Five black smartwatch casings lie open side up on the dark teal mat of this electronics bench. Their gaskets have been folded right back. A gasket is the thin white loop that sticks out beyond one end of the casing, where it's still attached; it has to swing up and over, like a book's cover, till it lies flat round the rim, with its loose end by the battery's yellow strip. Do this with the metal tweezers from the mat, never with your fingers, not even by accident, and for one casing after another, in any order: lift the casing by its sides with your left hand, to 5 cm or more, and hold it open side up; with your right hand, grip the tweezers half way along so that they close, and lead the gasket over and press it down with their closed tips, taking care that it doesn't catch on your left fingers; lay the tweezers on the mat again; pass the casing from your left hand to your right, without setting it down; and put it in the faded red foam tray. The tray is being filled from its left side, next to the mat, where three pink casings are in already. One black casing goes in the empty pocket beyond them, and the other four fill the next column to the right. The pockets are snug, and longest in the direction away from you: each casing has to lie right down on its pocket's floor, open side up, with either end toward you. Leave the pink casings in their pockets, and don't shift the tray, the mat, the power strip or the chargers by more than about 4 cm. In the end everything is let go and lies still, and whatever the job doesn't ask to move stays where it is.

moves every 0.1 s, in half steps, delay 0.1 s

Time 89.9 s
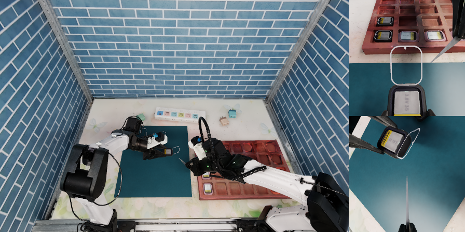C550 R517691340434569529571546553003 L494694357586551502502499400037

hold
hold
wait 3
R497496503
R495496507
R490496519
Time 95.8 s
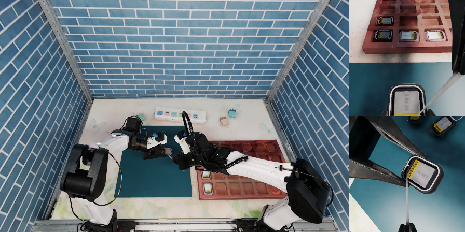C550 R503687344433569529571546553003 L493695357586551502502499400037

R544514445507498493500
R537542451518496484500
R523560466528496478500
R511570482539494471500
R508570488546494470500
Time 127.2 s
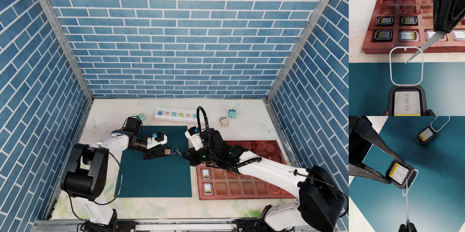C550 R512685349432566532570546554003 L493695357586551502502499400037

R472512487493500493500
R468520488491502492500
R468526491493502493500
R469534492493504493500
R469540492495504494500
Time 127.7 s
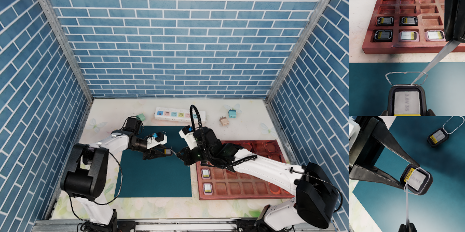C550 R506683347432567530569546555003 L493695357586551502502499400037

R475542496496504496500
R477538501
R483536502
R487538501
R490538498
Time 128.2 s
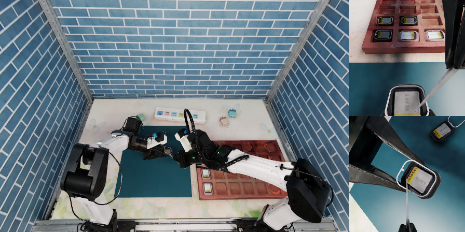C550 R502687347432568529570546555003 L493695357586551502502499400037

R496542496
R498540494496504496500
R499538493496504496500
R499536493496502496500
R502536493495502494500
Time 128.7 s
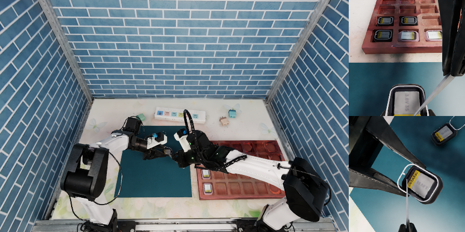C550 R502688347432567530569547555003 L493695357586551502502499400037

R502536493495502494500
R502536493495502494500
R503528492496502493500
R502512493
R503494495
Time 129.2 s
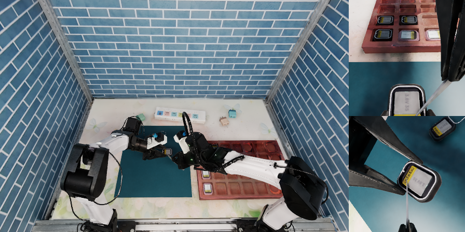C550 R502691347433568530571546554003 L493695357586551502503499400037

R505484493
R505480493
R505478493
R506478495
R506478495
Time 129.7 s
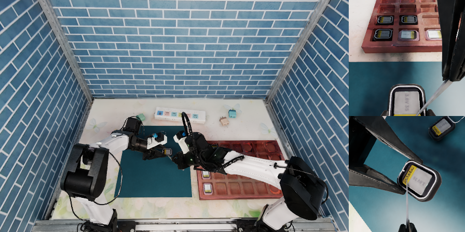C550 R502691347434569529571546553003 L493695357586551502502499400037

R504478496
R504478496
R504478496
R504480496
R503480497
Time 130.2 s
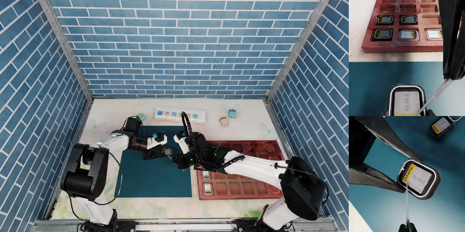C550 R502691346435570529572545553003 L493695357586551502502499400037

R499482499
R496486501
R497492503
R497498503
hold
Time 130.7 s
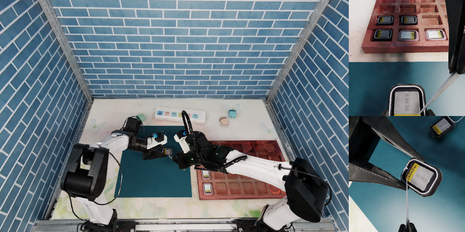C550 R502689346434570529572545553003 L493695357586551502502499400037

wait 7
R508496491
R518494478
R532498461504500499500
R544508445507498493500
R536534450518496487500
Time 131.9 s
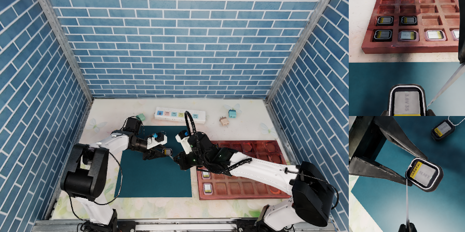C550 R504686343433568531571545554003 L493695357586551502502499400037

R522552462527494479500
R512566474537492473500
R508566482544492472500
R508564491547492472500
R507566493549492470500
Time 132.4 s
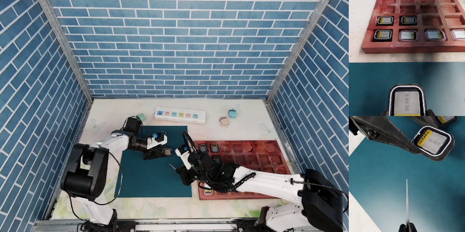C550 R506693333438568540571525566003 L493695357586551502502499400037

R506576500543494473500
R505582503538496477500
R505588512526500485500
R503588516518500490500
R502568514512502495500
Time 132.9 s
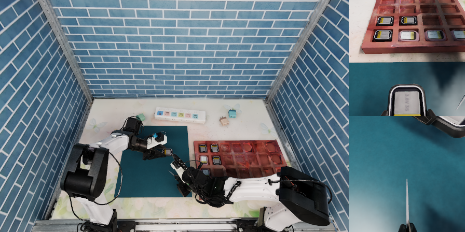C550 R506708332445567550570503572003 L493695357586551502502499400037

R504552510509500498500
R505536506507500499500
R508536503
R511538501
R516538500501500492500
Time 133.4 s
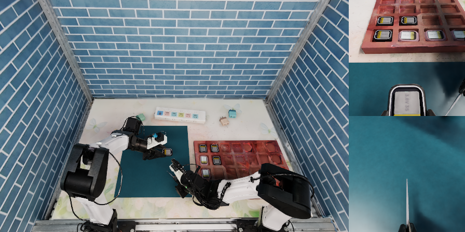C550 R504713334444563553570502572003 L493695357586551502502499400037

R517532498501500492500
R519530497501500492500
R519530497499500490523
R521532497499500490523
R523534496498500489515
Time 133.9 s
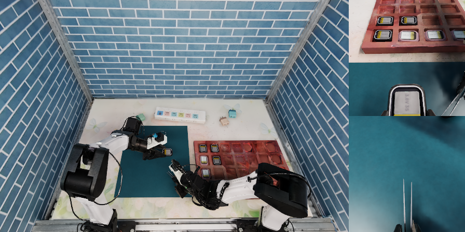C550 R503714334443563553570502572024 L493695357586551502502499400037

R521530497499500490500
R514518498499500493500
R506506500
R501490501
R501478501
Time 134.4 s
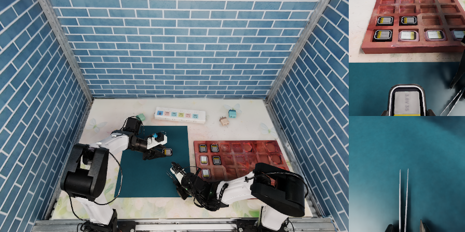C550 R506717333445565553569500572025 L493695357586551502502499400037

R501452501
R500420503
R498408513504490507500
R499416523504480510500
R508448530504468510508
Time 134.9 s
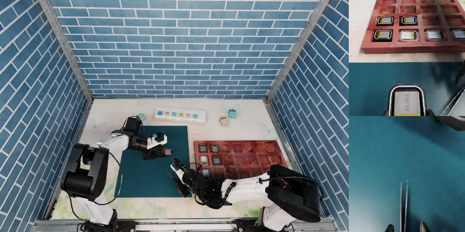C550 R506706335443562553568500573025 L493695357586551502502499400037

R508468530504456510508
R503472524505446514509
R496466522507440520506
R487456519510436523508
R485456516511434525505
